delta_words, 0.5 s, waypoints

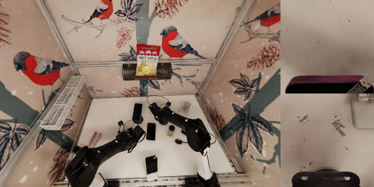R 200 799 520, 44 70 56, 78 0 -62, 58. L -134 782 354, -42 66 63, 84 2 54, 72. Camera 893, -1 72 69, 100 1 0

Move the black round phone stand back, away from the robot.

R right 1 up 17 tipaway 1 close 13 L right 4 up 43 near 2 tipaway 1 tipright 1 close 14
